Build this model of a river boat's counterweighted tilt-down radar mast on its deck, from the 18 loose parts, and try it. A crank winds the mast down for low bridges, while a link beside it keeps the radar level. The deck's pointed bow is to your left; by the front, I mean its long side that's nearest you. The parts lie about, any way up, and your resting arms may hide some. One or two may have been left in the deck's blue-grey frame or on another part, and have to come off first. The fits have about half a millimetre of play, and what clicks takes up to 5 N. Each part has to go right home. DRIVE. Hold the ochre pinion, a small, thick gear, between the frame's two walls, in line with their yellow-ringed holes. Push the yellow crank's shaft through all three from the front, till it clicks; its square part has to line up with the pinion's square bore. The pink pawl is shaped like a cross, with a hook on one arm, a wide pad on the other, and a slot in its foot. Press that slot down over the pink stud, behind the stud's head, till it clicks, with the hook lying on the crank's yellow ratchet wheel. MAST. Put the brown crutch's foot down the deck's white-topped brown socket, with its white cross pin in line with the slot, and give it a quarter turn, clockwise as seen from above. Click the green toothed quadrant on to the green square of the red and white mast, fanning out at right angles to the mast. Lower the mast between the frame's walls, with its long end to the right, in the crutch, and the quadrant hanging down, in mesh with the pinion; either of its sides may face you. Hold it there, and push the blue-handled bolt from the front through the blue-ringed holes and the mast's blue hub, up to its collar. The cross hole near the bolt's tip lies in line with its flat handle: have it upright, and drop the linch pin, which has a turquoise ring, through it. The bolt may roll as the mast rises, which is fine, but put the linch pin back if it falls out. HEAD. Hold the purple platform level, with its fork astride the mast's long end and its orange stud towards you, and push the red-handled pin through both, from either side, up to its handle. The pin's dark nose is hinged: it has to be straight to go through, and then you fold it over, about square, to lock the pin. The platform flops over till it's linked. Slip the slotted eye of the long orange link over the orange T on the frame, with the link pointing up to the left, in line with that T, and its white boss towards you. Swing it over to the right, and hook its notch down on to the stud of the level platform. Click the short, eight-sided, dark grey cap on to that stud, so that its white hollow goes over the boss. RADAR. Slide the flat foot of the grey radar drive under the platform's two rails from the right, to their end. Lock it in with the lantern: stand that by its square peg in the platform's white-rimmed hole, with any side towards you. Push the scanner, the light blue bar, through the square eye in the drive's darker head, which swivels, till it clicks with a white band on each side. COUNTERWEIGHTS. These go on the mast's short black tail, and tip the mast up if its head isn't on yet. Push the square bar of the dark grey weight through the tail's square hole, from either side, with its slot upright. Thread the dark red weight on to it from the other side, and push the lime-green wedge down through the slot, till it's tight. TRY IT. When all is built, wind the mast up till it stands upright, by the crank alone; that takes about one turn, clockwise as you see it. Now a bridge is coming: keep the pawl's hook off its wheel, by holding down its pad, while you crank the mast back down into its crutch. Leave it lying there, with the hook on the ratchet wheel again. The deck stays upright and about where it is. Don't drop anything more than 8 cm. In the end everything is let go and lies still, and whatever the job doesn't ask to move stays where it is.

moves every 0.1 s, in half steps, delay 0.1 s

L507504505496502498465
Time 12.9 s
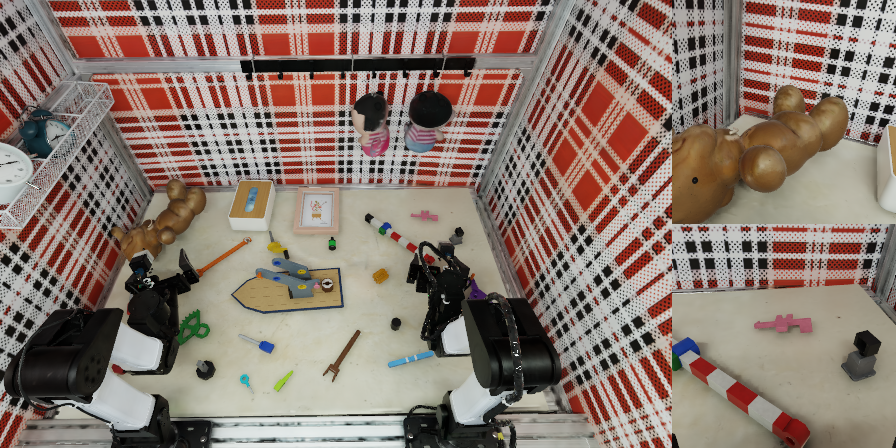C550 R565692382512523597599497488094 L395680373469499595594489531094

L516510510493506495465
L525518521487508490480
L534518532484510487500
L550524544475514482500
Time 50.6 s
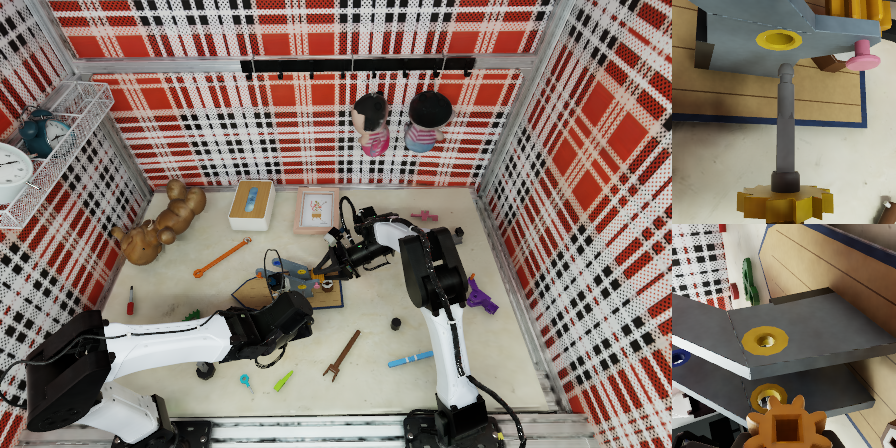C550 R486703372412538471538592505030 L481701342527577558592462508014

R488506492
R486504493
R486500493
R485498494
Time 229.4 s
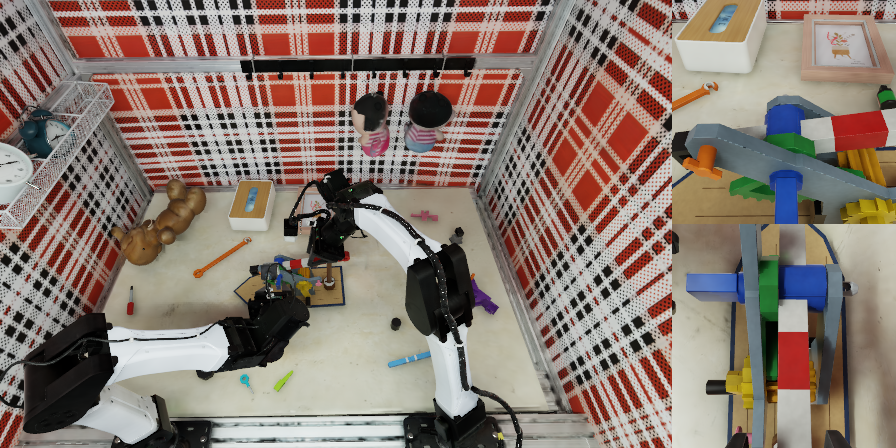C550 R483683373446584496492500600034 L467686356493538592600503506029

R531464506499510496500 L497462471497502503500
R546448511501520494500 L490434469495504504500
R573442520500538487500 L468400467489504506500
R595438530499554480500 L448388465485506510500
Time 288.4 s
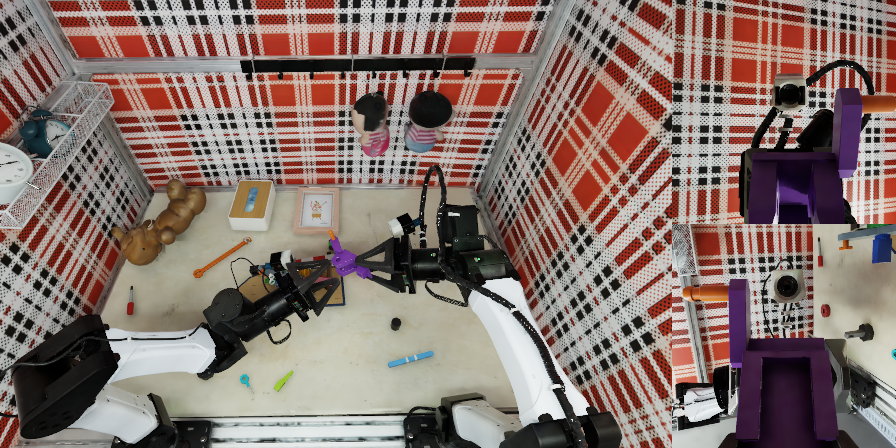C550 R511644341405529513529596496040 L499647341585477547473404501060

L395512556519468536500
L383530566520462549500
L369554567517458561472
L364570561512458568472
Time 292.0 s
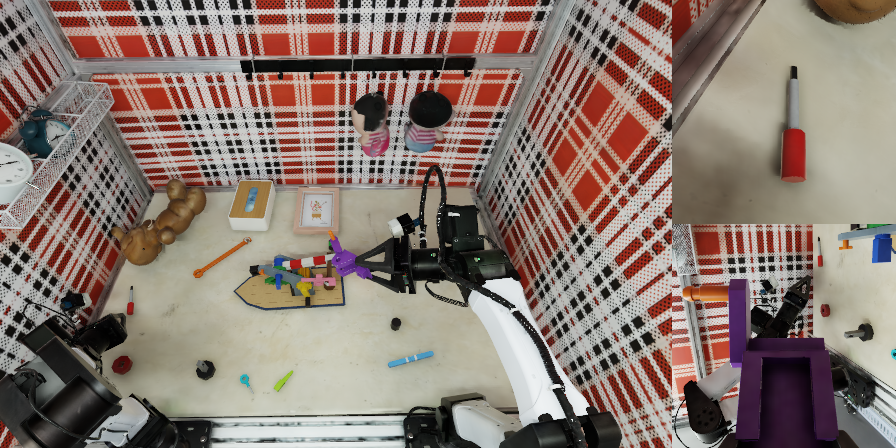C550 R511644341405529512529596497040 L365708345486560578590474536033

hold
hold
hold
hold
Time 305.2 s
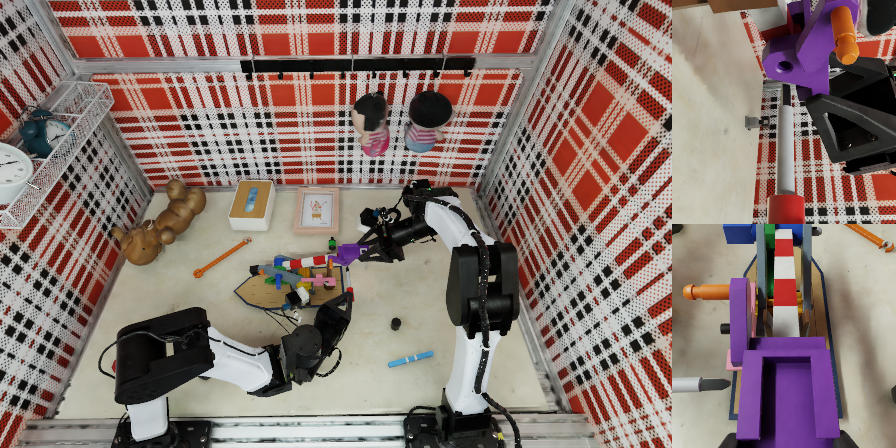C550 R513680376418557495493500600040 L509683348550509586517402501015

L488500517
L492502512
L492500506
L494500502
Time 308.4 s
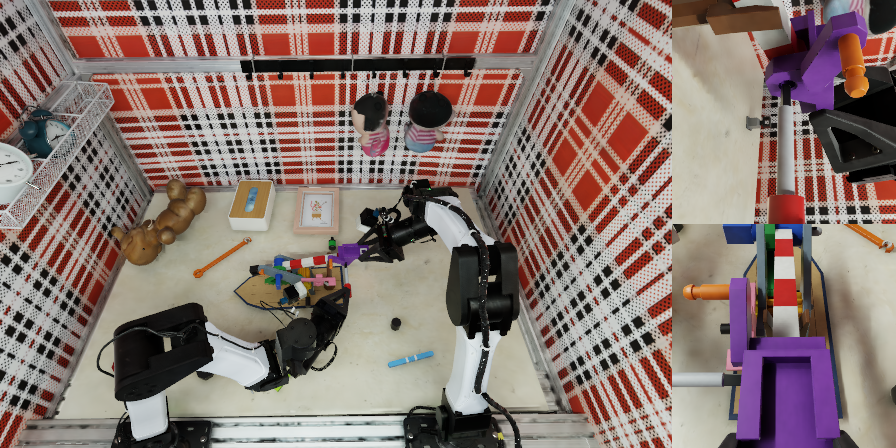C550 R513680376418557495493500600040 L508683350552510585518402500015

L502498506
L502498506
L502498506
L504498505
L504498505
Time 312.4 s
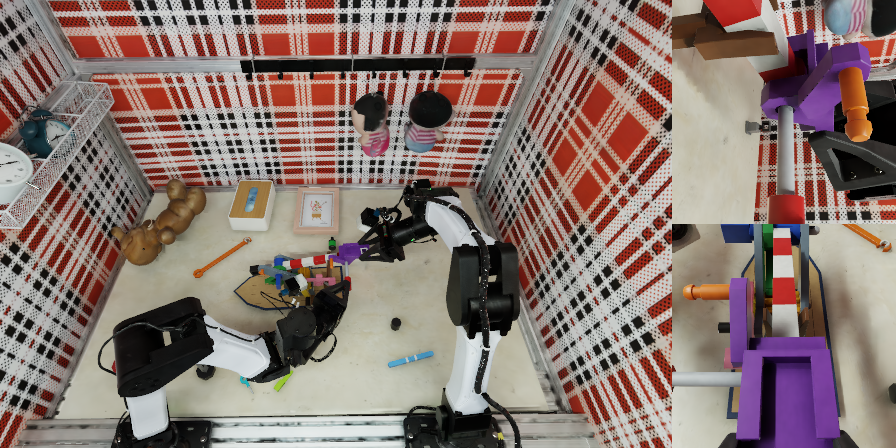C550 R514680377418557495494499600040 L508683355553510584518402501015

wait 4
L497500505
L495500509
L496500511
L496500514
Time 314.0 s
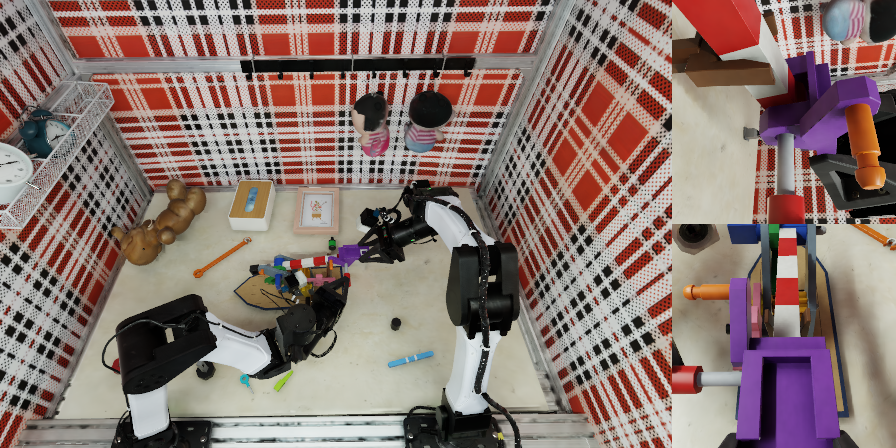C550 R514680375418557494494502600040 L508682357552509585517401500015

R501500507 L502502512
R501500507 L500502510
R501500507 L500502510
R501500507 L502502509
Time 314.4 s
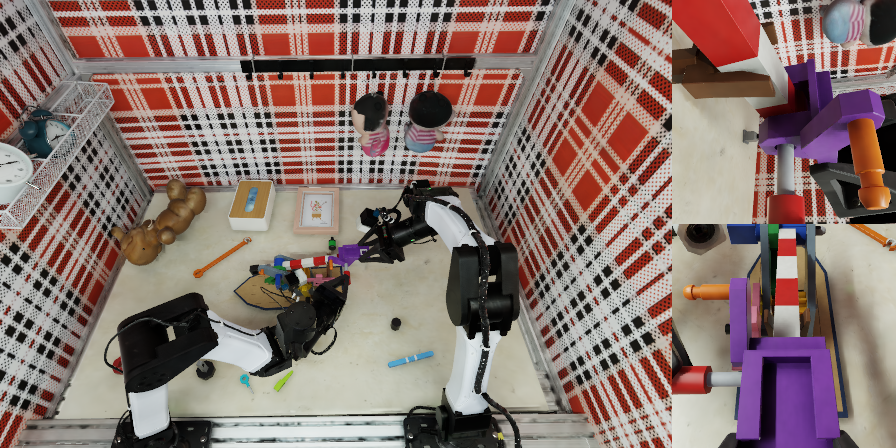C550 R514680375418557494493501600040 L508682359552509585517401500015

R501500504 L501502507
R501500504 L502502506
L503502503
hold
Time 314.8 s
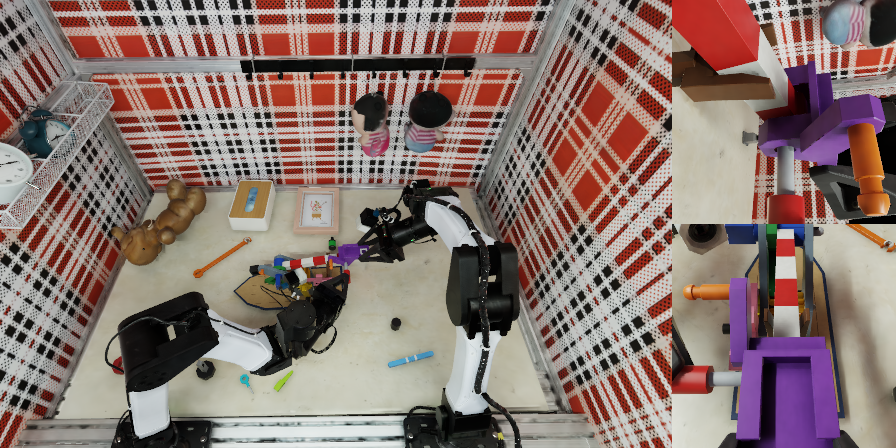C550 R514680376418557494493500600040 L507682359552509585517401500015

hold
hold
hold
hold
hold
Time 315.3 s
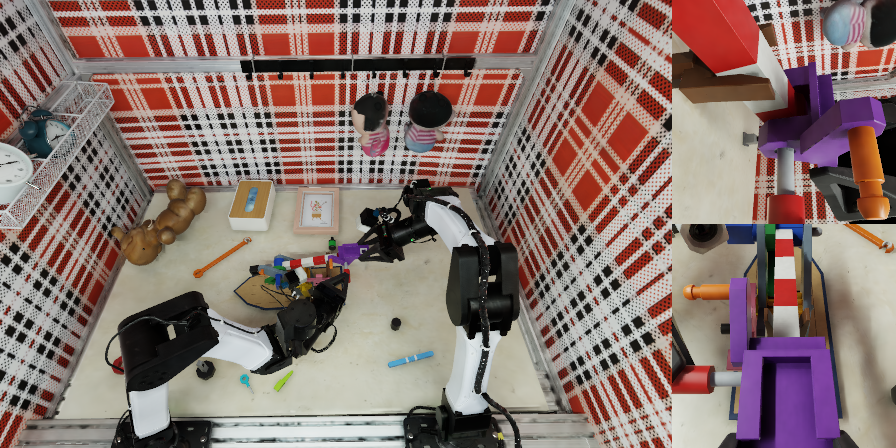C550 R513680376418557495493500600040 L507682360552509585517401500015

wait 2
L500502497500500500514
L500500497500500500512
L499500498500500500510
hold
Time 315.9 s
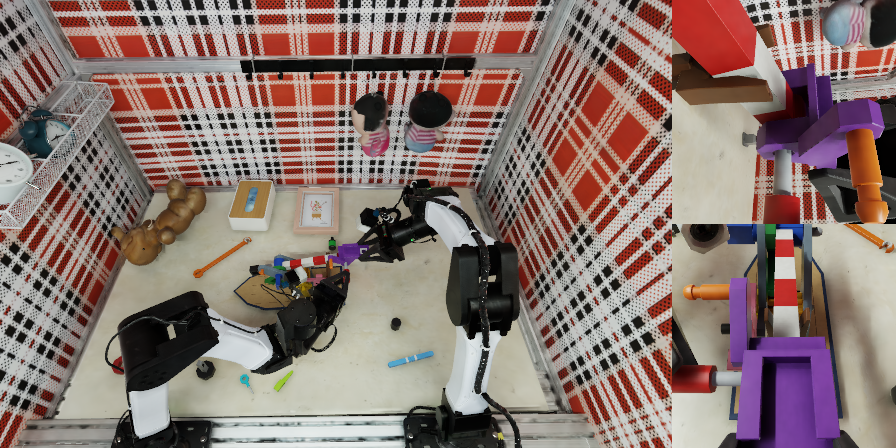C550 R513680376418557495493500600040 L508682360552509585517401500026

L497502497
hold
hold
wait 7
L499498493
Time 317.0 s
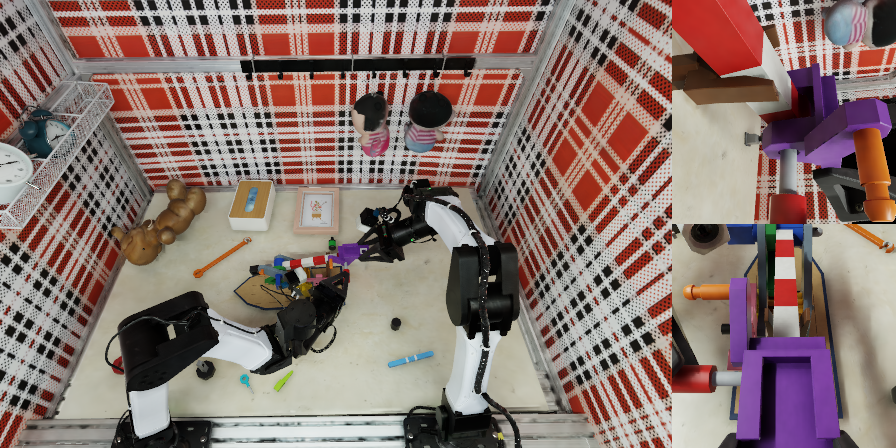C550 R513680376418557495493500600040 L507683360552510585518402501026

L498496488
L498494488
L497490487
L494486484
L493486482
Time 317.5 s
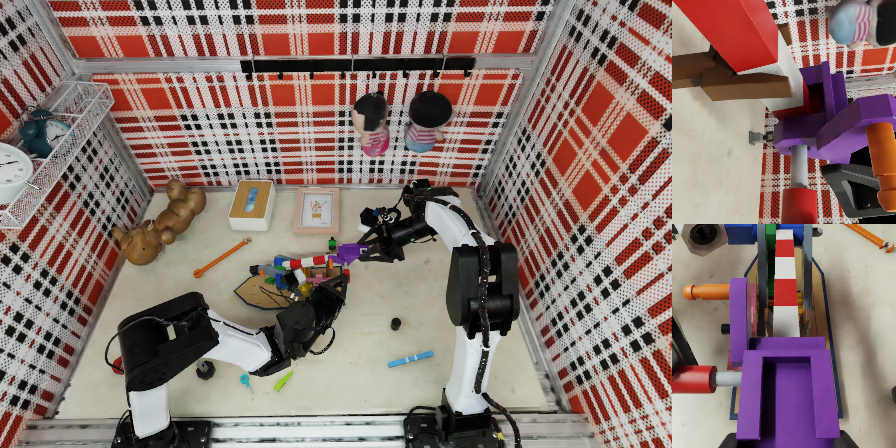C550 R513680376418557495493500600040 L507684359552511585518402501026

L492486484
L492486484
L492486484
L493484485
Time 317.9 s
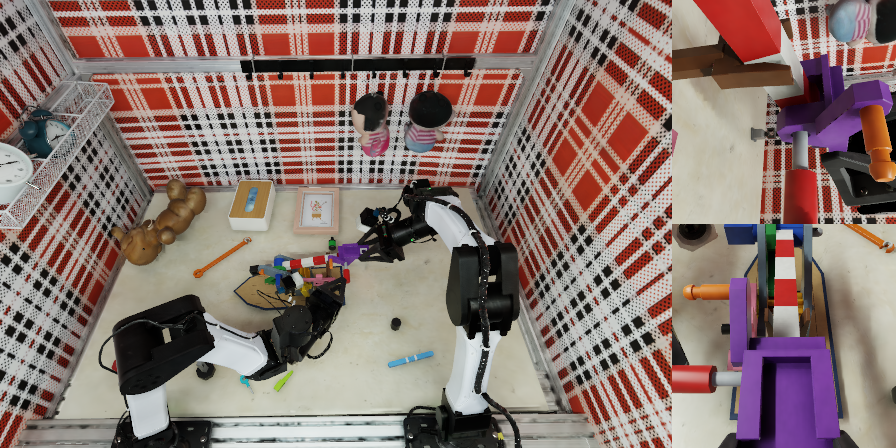C550 R513680376418557495493500600040 L505684356552511585519402501026

L493482485502498493500
L494482489502498493500
L495482494502498493500
L497482497
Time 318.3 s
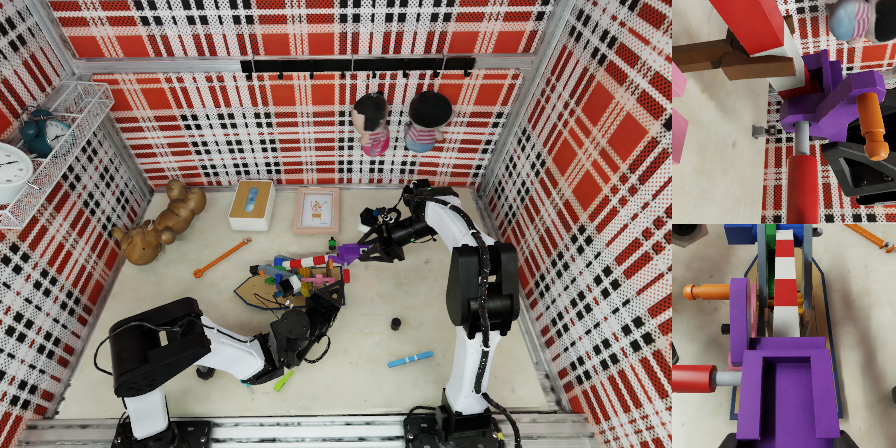C550 R513680376418557495493500600040 L504684355552511585519402501026

L499482498
L500484497
L500484497
L500486497
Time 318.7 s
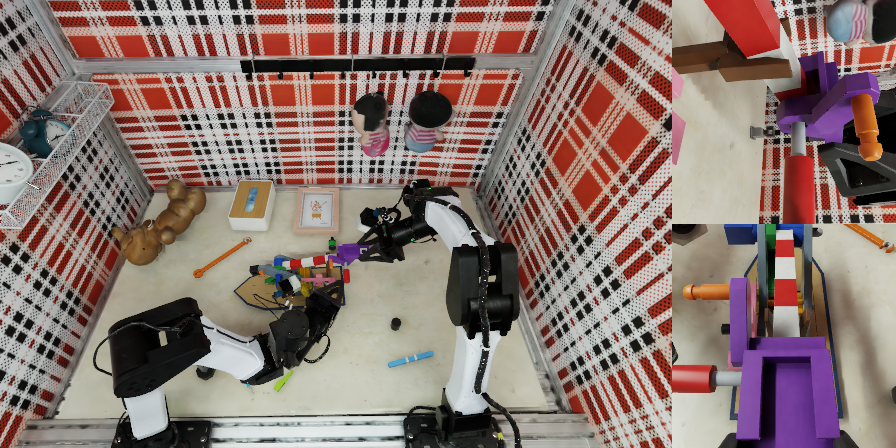C550 R513680376418557495493500600040 L504683354552510585518402500026

L500490500
hold
hold
hold
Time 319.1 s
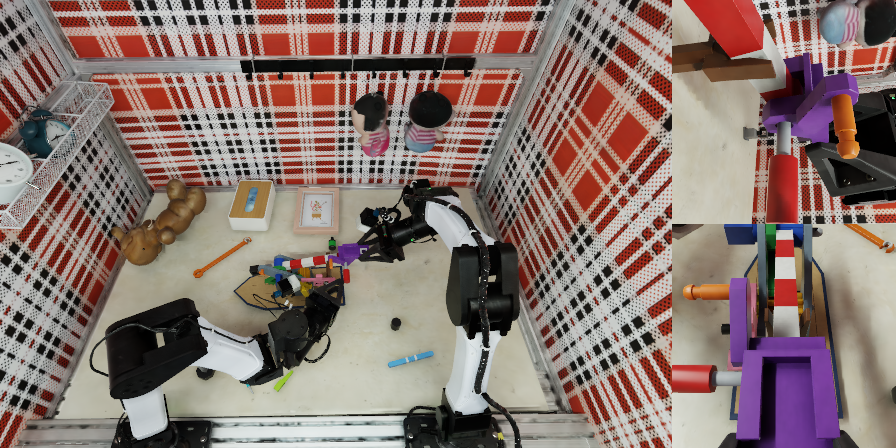C550 R513680376418557495493500600040 L504682354552509585516401500026

hold
L493498488
L484496477500500503500
L461482457508488516500
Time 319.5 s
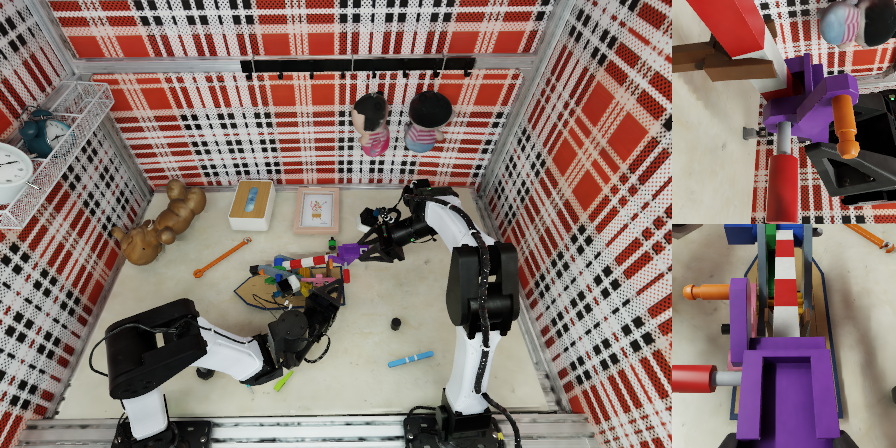C550 R513680376418557495493500600040 L503681353552509585516401500026

L444470445519476529500
L460474461529456557500
L477486485537436579500
L517520520531432584500
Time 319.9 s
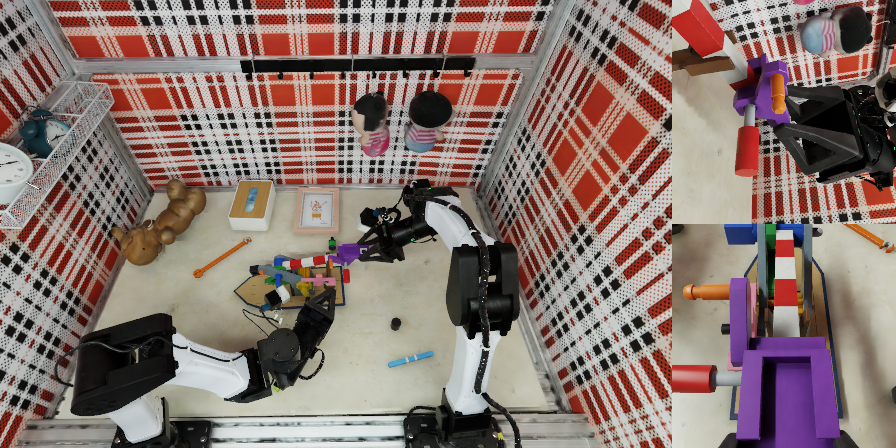C550 R513680376418557495493500600040 L500674345543504590525403492026

L543546540524434582500
L537558547514450567474
L524554545508462550474
L504536536504478533491
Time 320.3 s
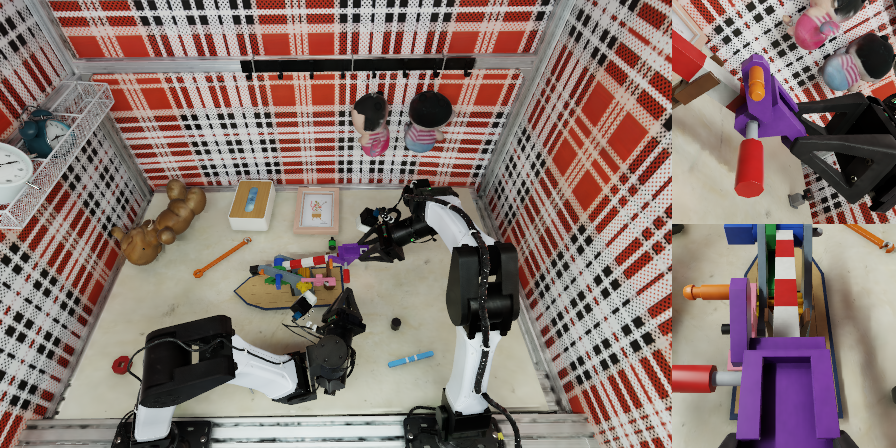C550 R513680376418557495493500600040 L508679349516502599556417492005

L497524531501486523500
L494520524500492518500
L498518517500494516500
L502520512499498514500
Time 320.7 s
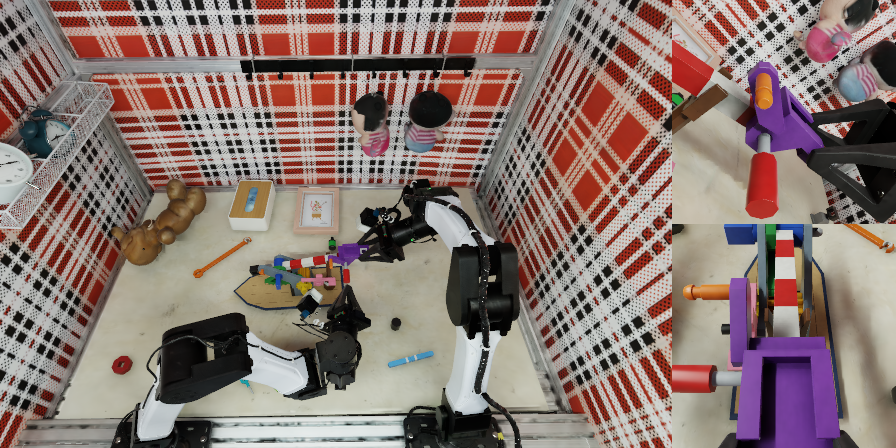C550 R513680376418557495493500600040 L508680352509501600561421495000

L502522512499498514500
L500524510499498514500
L502524509499498514500
L502520509499498511500
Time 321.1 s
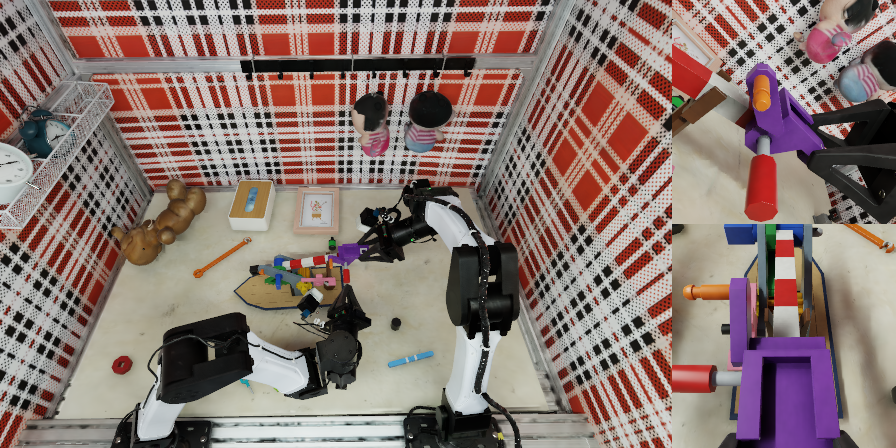C550 R513680376418557495493500600040 L508681352509501600563423495000

L501512507498500507500
L500504503
hold
hold
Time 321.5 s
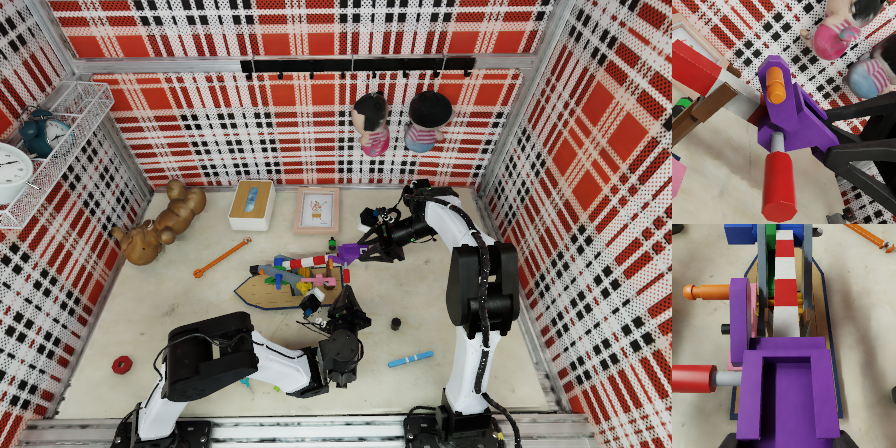C550 R513680376418557495493500600040 L508683353508502600566425496000

hold
hold
hold
L502496499
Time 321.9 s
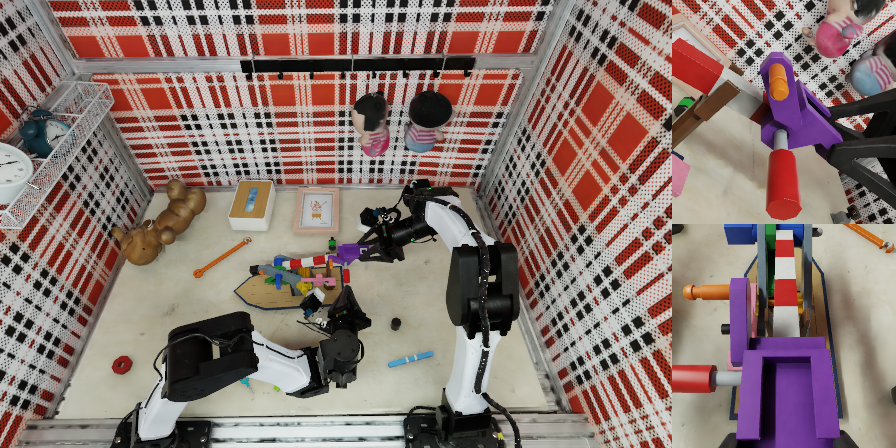C550 R513680376418557495493500600040 L508683353508502600567426497000

L502494499
L500494500
L500494503
L499494506
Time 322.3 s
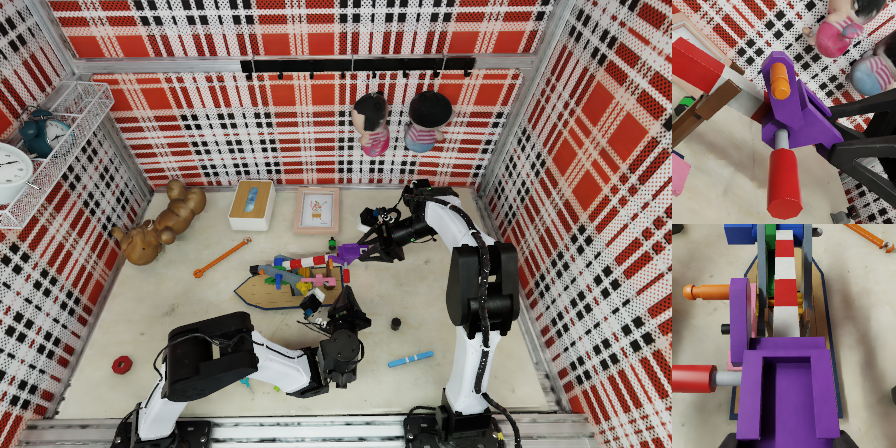C550 R513680376418557495493500600040 L508683353508503600567426497000

L500494510
L499494514502500499500
L498494517
L500494518
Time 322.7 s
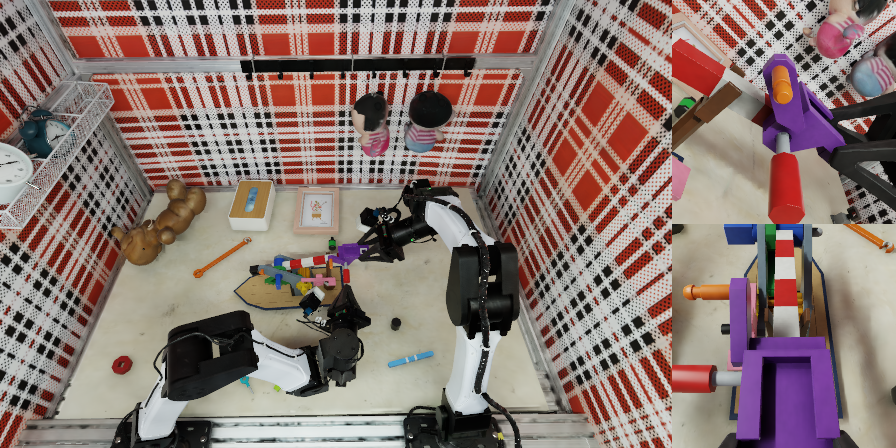C550 R513680376418557495493500600040 L508683354507503600567426497000

L501494517
L503494519
L504496517
L503498519
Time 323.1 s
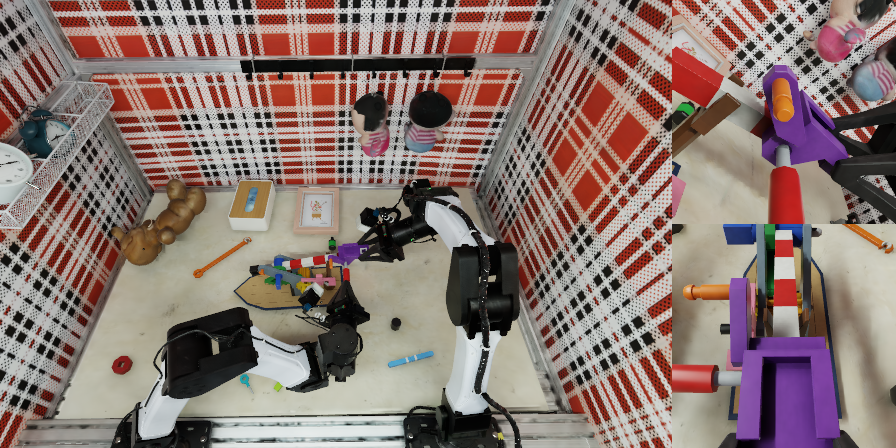C550 R513680376418557495493499600040 L508683357507502600566425497000

L503500519
L503502519
L501502520
L501506520
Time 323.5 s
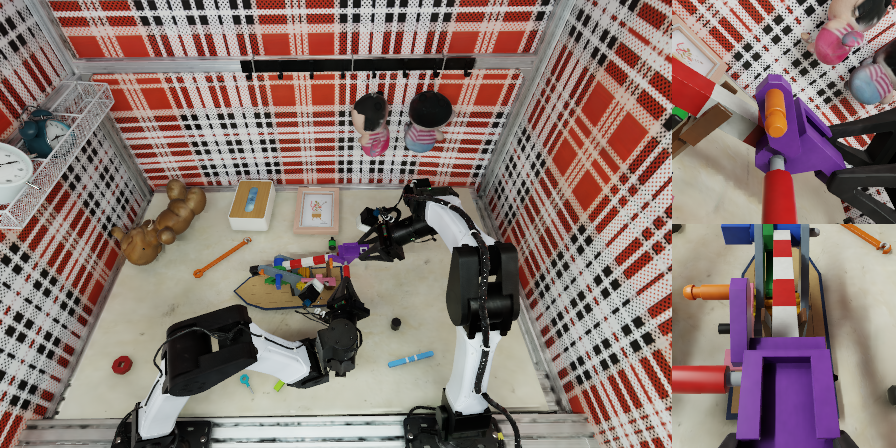C550 R514679377418557495493499600040 L508682359507502600565424497000

L501508517
L503508516
L503510513
L504512507
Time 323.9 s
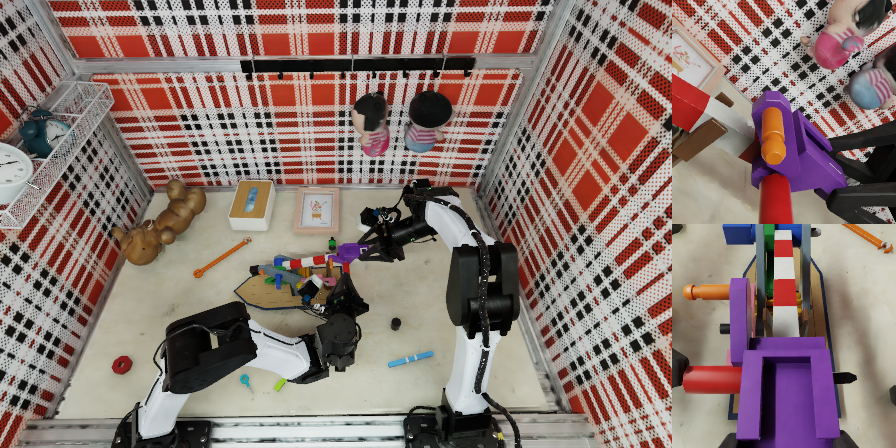C550 R514679376418557495493499600040 L507681361507501600564424496000

L504512505
L504514505
L504514505
L504512505
L501512504
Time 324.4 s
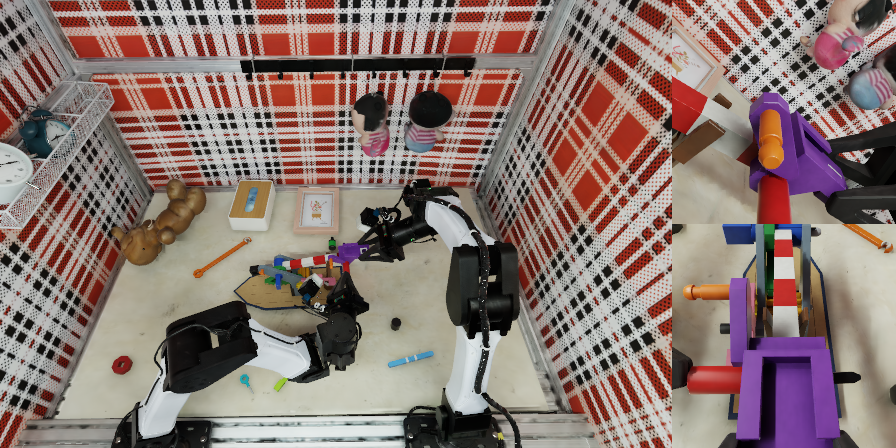C550 R514680376418557495493499600040 L508681361507502600565424496000

L500508503
L498504504
L497502503
L497500503
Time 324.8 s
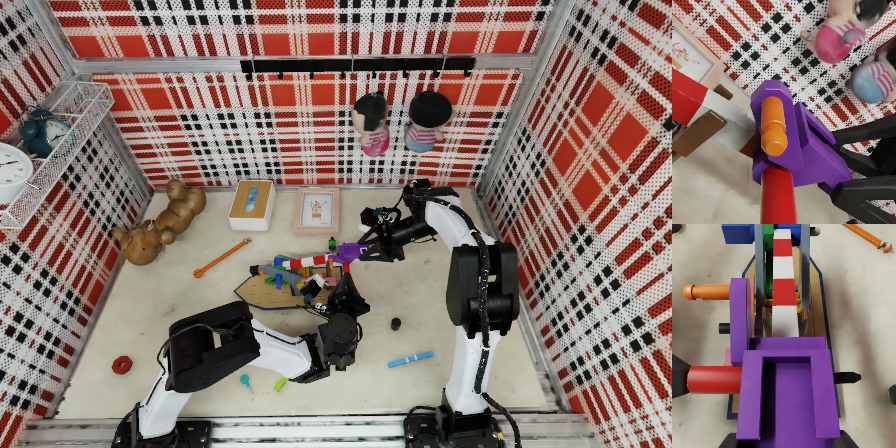C550 R514680377418557495493499600040 L508682361508502600566425496000

L497500503
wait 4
L500500490
L502500480
L499494467
L496490454
L474470462502500506500
L454448473503498510500
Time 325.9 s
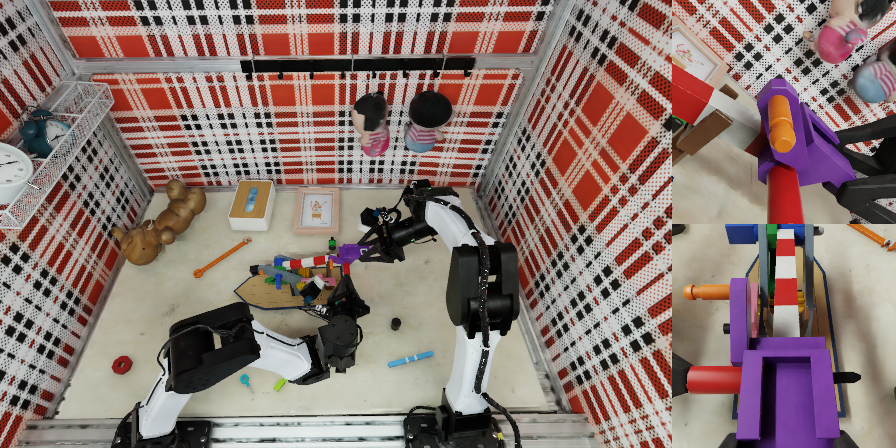C550 R514680375418557494493502600040 L507684359508503600569427497000

R499500506 L444420489505498512500
R499500506 L443408498506496513500
R499500506 L436418511502496524530
R499500506 L433436514500498534530
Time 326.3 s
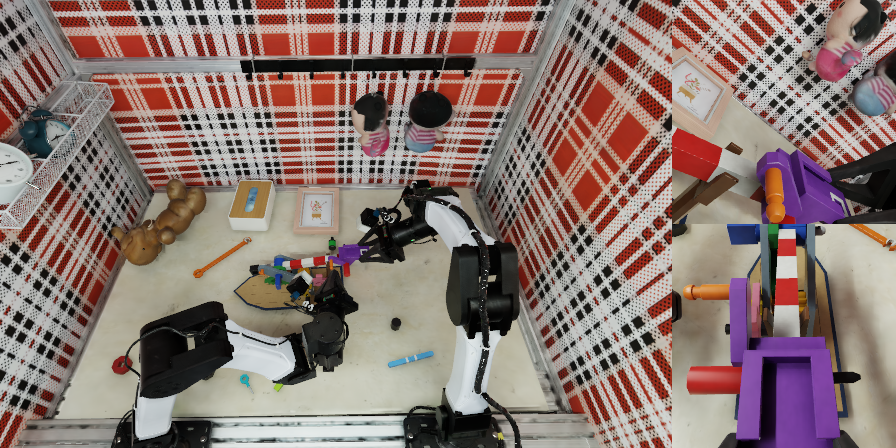C550 R514680376418557494494501600040 L498673360504501600573431497010

L418442524495498554520
L406440534492500569500
L390448549483502592500
L382460562474504610500
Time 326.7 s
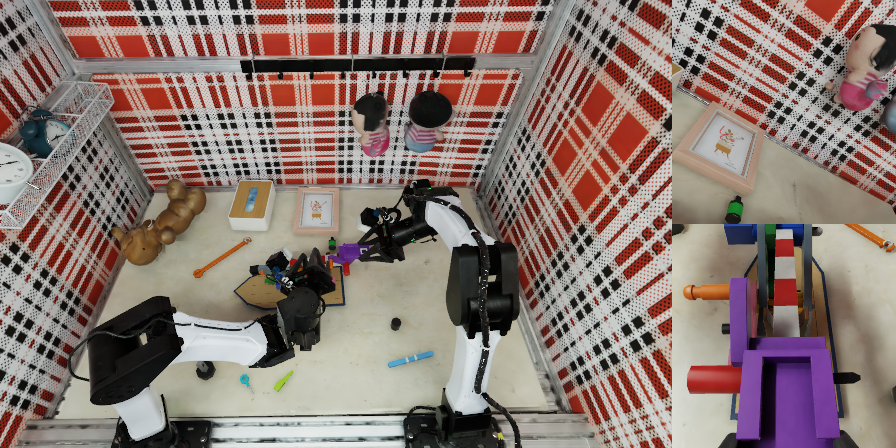C550 R514680376418557495493500600040 L484664367499503600586449503030

L387492568459510623500
L399518573445516631500
L414542574430526626500
L415558570417530619500
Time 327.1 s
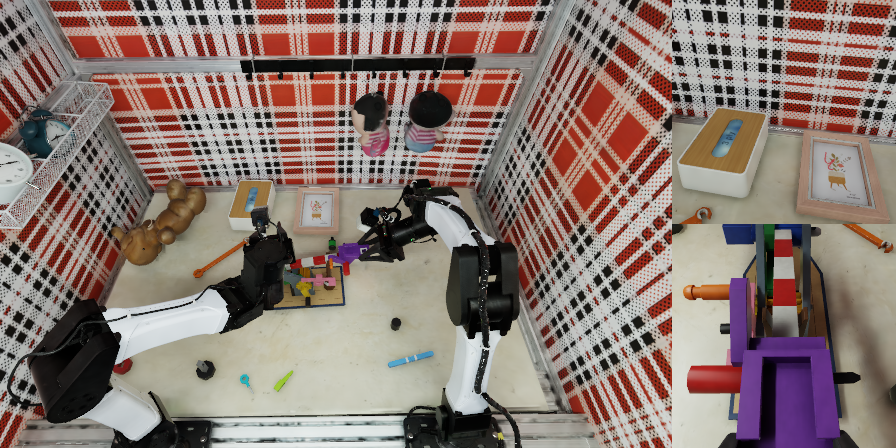C550 R514680376418557495493500600040 L460660384488522597599510510030

L418578558408534602500
L420600548399536592500
L412624526388538575500
L404628512382538562500
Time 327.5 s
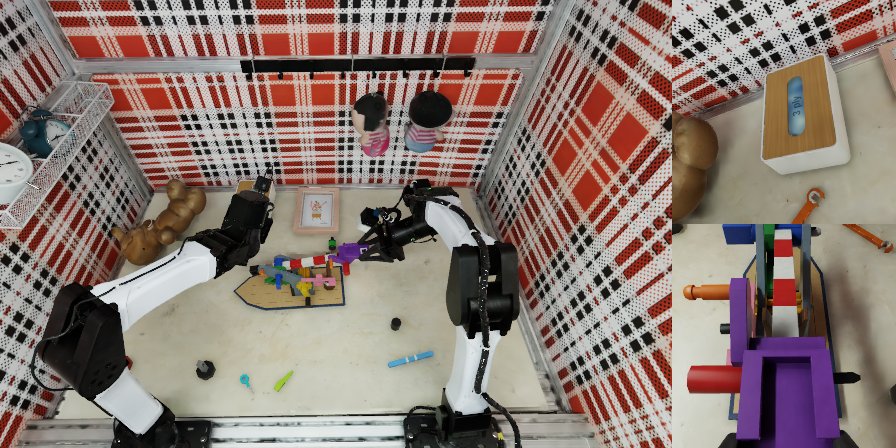C550 R514680376418557495493500600040 L445667398480550584587549491030

L401626491381536542500
L402622472380534527500
L419610450391530513500
L436594439402526501500
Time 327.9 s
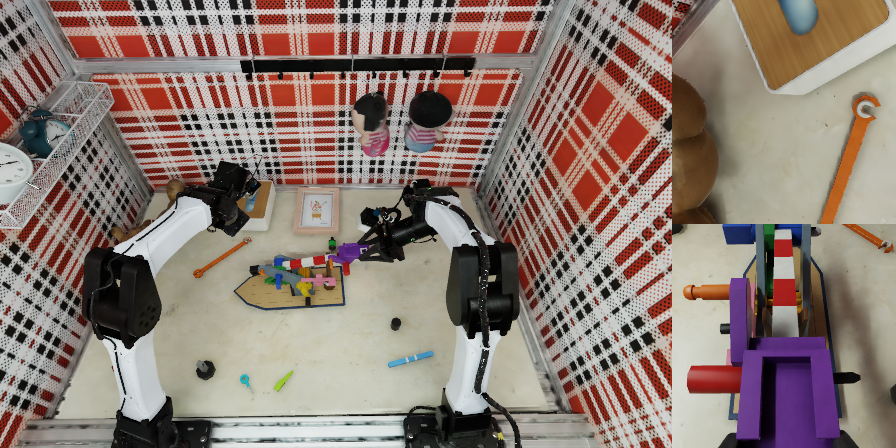C550 R514680376418557495493500600040 L423687405473586544572548450030

L456576428417522494500
L467560432426518489500
L476550434437514487500
L481544440444510486500
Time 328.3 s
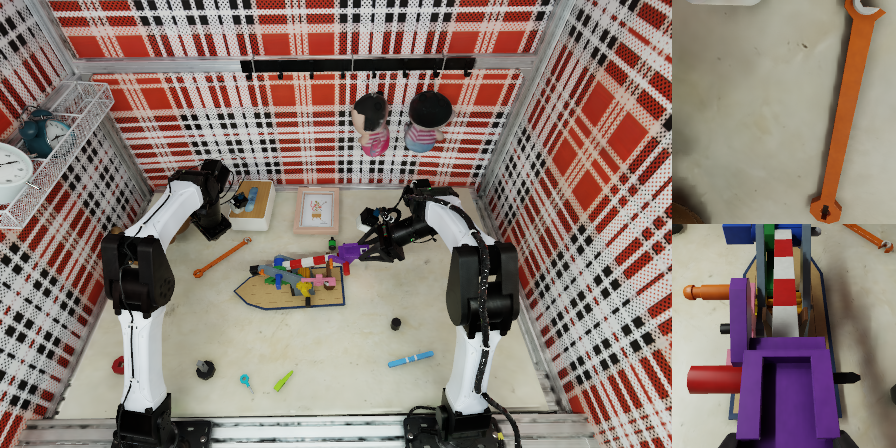C550 R514680376418557495493500600040 L412698401478597513569525432030

L491536442453506487500
L498530450459504488500
L505520456468504490500
L509514461475504492500
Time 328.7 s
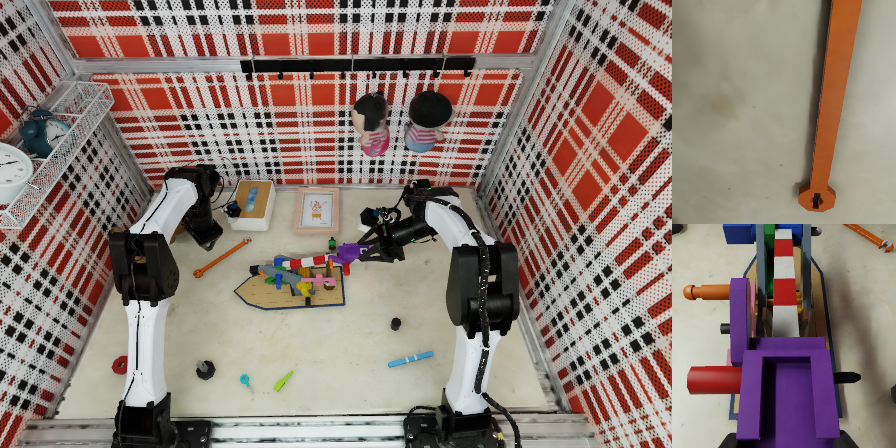C550 R514680376418557495493500600040 L408704397484599496570508429030

L513504466482504494500
L515498474487502497500
L515496480490502498500
L514496483492502499500
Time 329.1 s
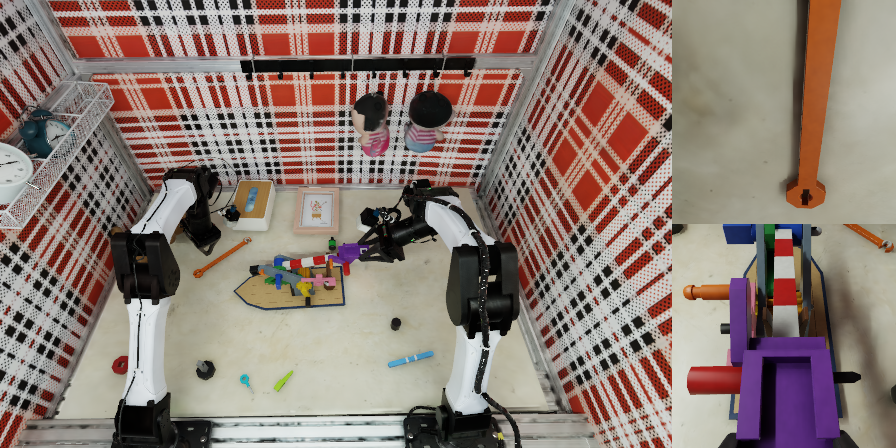C550 R514680376418557495493500600040 L408705395485598491569504428030

L516498482492502499500
L514498483492502499500
L514498486493502498500
L512498490
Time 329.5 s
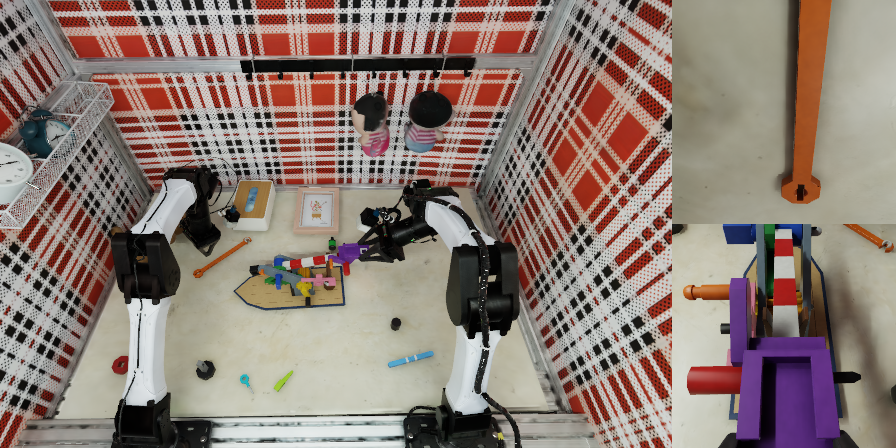C550 R514680376418557495493500600040 L408705394485598489569502428030

L509500492
L507500496
L507500499
hold
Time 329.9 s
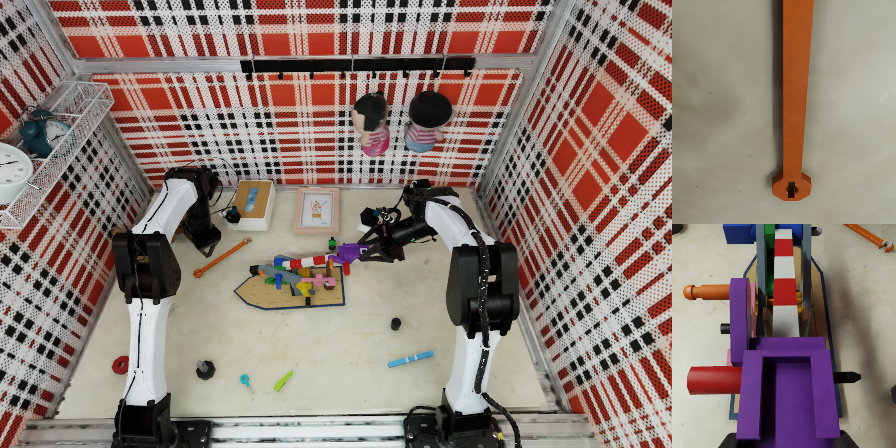C550 R514680376418557495493500600040 L409705393486598488569501428030

hold
hold
hold
L496512501503498500500
L494526502504500499500
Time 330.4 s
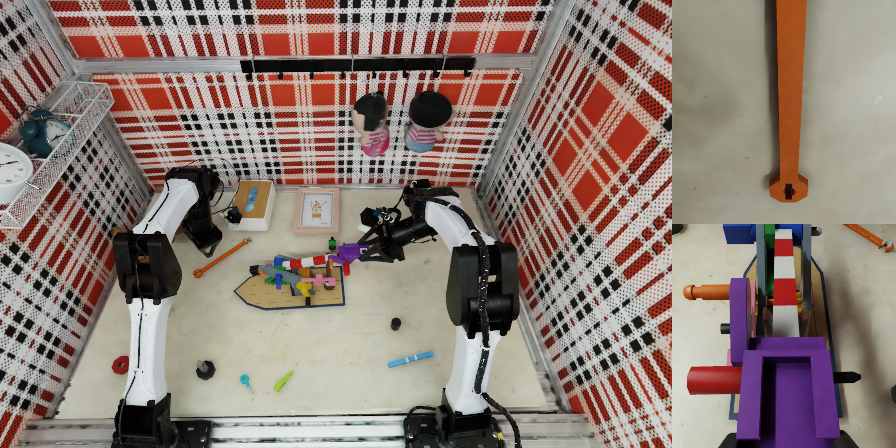C550 R514680376418557495493500600040 L409706392486598487569500427030

L490544500507500499500
L491546508514500498500
L490534516520500496500
L490520529523500496500
